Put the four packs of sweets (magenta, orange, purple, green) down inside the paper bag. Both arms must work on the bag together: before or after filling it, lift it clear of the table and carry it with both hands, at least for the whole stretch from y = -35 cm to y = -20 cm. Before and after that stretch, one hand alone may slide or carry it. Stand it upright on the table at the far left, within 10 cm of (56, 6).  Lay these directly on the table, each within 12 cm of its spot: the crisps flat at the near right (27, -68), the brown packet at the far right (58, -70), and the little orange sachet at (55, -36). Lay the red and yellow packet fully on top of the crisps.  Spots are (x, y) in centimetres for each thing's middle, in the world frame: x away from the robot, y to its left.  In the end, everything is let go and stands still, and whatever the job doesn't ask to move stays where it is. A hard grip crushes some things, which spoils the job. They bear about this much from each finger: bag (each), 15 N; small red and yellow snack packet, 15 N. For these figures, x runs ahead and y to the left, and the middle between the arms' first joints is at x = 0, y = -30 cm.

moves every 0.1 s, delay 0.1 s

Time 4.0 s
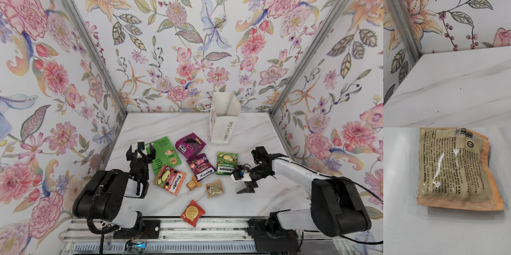C550 R555683314433573488478496597088 L431664360474507596594522524095

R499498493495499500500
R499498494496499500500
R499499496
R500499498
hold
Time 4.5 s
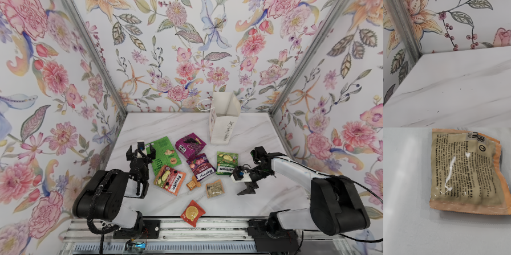C550 R555683312433573483476501597088 L431664360474507596594522524095

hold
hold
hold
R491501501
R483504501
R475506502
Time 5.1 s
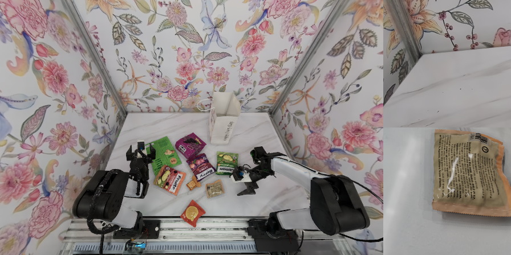C550 R554683312434573482475501597088 L431664360474507596594522524095

R473507503
R473509503500504501500
R473510502499504501500
R473510502499504501500
R473510504499504501500
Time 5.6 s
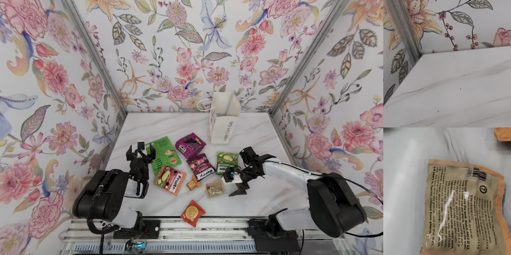C550 R544684311434573481472500596088 L431664360474507596594522524095

R477513503500505501500
R481516502500505500500
R484518501500505500500
R486517502501504500500
R489515503502504500500
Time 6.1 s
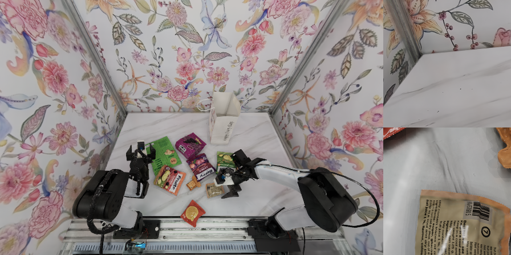C550 R535689310434572479473503596088 L431664360474507596594522524095

R491513504502503500500
R492511504502503500500
R492511503502503500500
R494510502502503500500
R495510501502503500500
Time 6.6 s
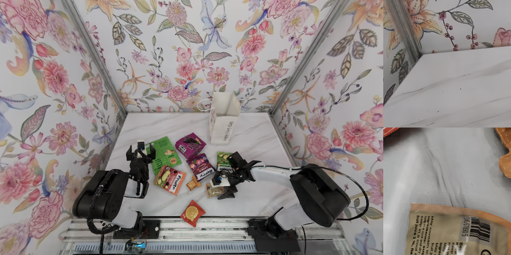C550 R532692309434572480474503596088 L431664360474507596594522524095

R496510502502502499500
R496508502
R497507502
R498505503502502500500
R499504503502502500500
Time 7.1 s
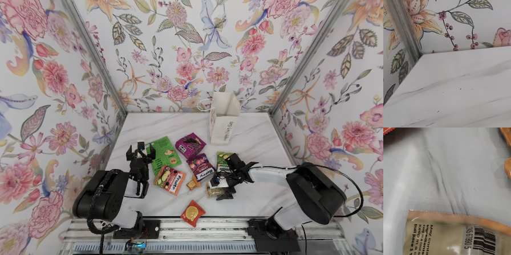C550 R531694309434572480474503596088 L431664360474507596594522524095

R499505502502502500468
R500504502502502500468
R500505501501502500483
R501504500
R501504500
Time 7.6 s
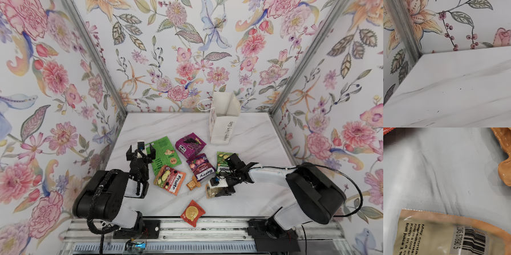C550 R530694310433571481475501597059 L431664360474507596594522524095

R502504500
R503504500
R503504500
R503504500
R503504499
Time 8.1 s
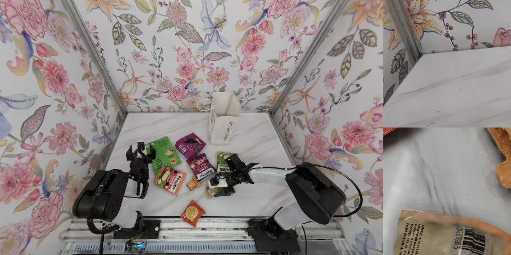C550 R530694310432571482475501597059 L431664360474507596594522524095

R503503499
R503503499
R503503499
R503503499
R503503499
R503503499
R503503499
R503503499
R502503499
R503479500500501498500
R504456502
R514445518500509499500
R518439535501515504500
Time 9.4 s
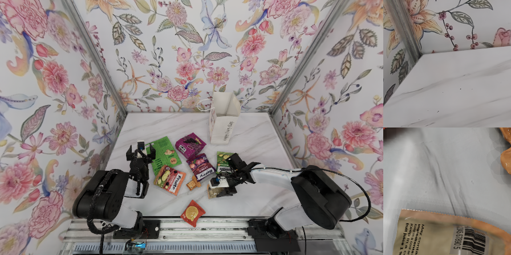C550 R532693309436575483477503597059 L431664360474507596594522524095

R522452542500518506500
R522464540499517506500
R518470535499515507500
R515470538501515509500
R515471542503516509500
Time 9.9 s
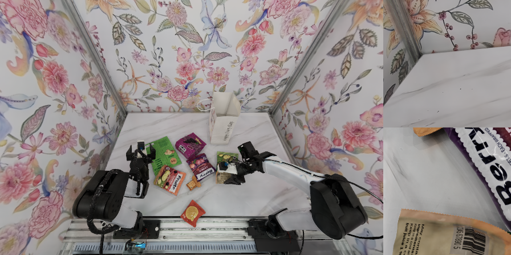C550 R543682322438578497499503600059 L431664360474507596594522524095

R514471543503516509500
R515472545504516509500
R516472547504516509500
R516473547505516509500
R516474548506516509500
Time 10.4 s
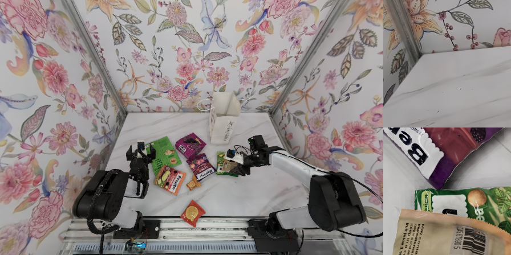C550 R555680336439579512524504597059 L431664360474507596594522524095

R516474550507517509500
R517474551508517508500
R518474554509517508500
R519474555509517508500
R519474555510517508500
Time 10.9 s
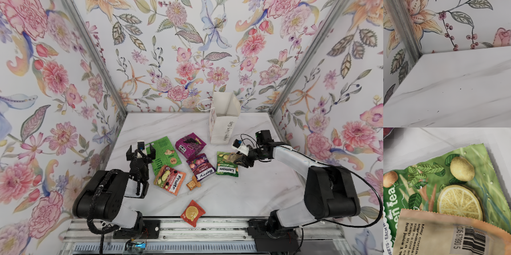C550 R564680348444579523544505590059 L431664360474507596594522524095

R520475556510517507500
R521475557511517507500
R521474557511517507500
R522475557511517507500
R523475558511517506500
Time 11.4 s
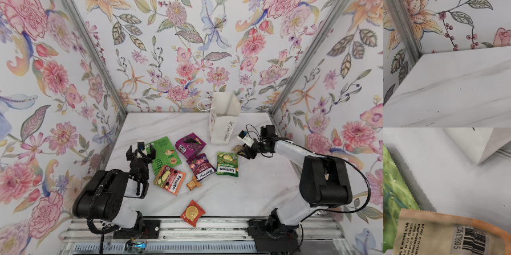C550 R575681363453580537566504575059 L431664360474507596594522524095

R523475558512517506500
R524474558512517506500
R525474558512518506500
R525473558512517505500
R526473558512517505500
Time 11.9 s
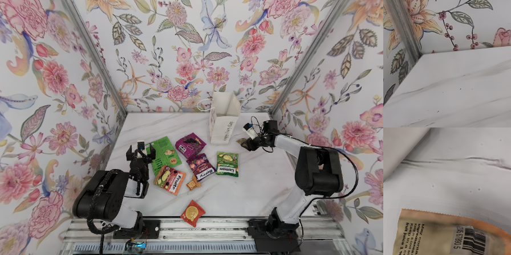C550 R585683378464580547581503558059 L431664360474507596594522524095

R526474558512517505500
R526474557512517505500
R527474557512518504500
R528474557512518504500
R528473557513518504500
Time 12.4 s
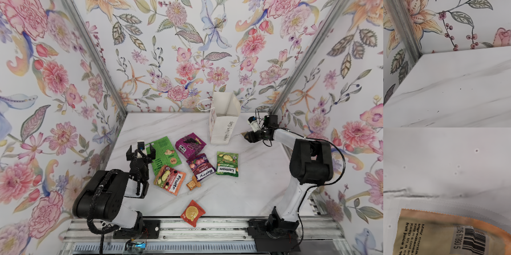C550 R595685391476581554592501540059 L431664360474507596594522524095

R530474557513518504500
R530474557512518504500
R530474556512517504500
R530474554512517504500
R530477551510518504500
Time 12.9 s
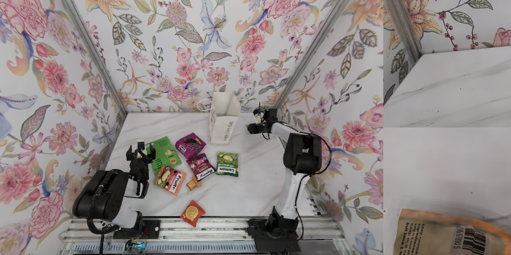C550 R607685408493579561599497515059 L431664360474507596594522524095

R529479549509517504500
R529482548509517504500
R529485546509517504500
R527487541508515504500
R520494532508511504500
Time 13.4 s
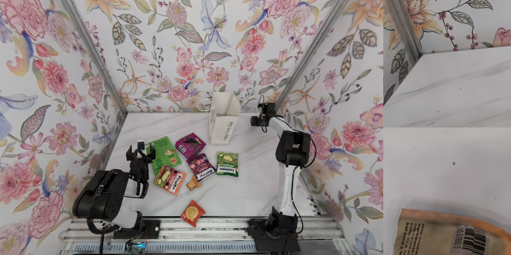C550 R617687424508578563600495492059 L431664360474507596594522524095

R513498523507507504500
R508500518507503504500
R506493519509501504500
R504488519510500504500
R503489519510499504500
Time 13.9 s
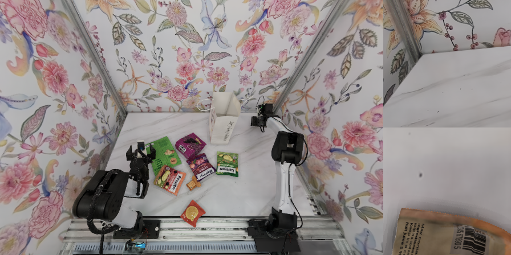C550 R621694427514579560598495483059 L431664360474507596594522524095

R503492519510499504500
R503495518510499504500
R502495516509499504500
R502498514508498504500
R502501513507498504500
